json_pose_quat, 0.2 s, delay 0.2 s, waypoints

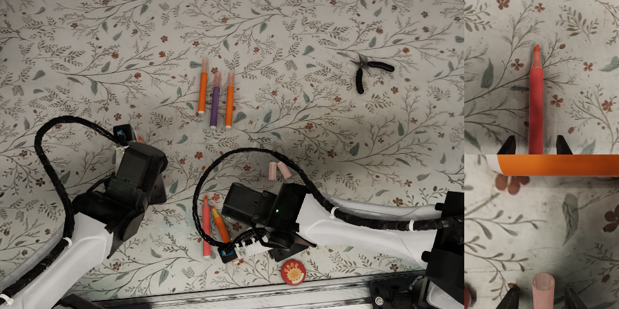R 139 -43 14, 0 0 -100, 94 33 0, 36. L 270 210 46, 51 4 -86, 8 -100 0, 36. Camera 50 46 849, 30 -2 -96, -9 -100 -1
{"right": {"position": [0.139, -0.043, 0.014], "rotation": [0.002, 0.579, 0.815, 0.000], "gripper": 0.036}, "left": {"position": [0.270, 0.210, 0.046], "rotation": [0.012, -0.963, -0.039, -0.267], "gripper": 0.036}}

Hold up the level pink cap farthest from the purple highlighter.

{"right": {"position": [0.139, -0.043, 0.016], "rotation": [0.002, 0.580, 0.815, -0.001], "gripper": 0.008}, "left": {"position": [0.280, 0.211, 0.022], "rotation": [0.012, -0.963, -0.041, -0.267], "gripper": 0.037}}
